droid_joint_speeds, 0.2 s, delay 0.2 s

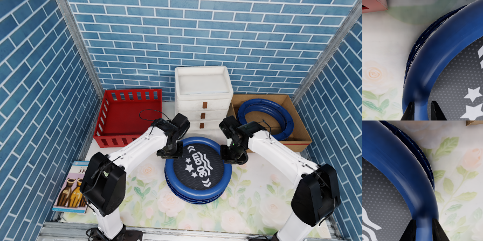R joints 30 103 86 -68 2 31, 305 -131 131, 6 3 -100, -2 -100 -3, 17. L joints -31 103 85 -63 -1 -32, 313 115 134, 14 -5 -99, -1 -100 5, 16. Camera -76 72 885, 62 1 -79, 5 -100 3

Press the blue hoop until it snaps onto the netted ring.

[0.01, 0.02, 0.50, -0.41, 0.00, -0.03, 0.82, -0.15, -0.46, -0.28, 0.50, -0.45, -0.17, 0.37]
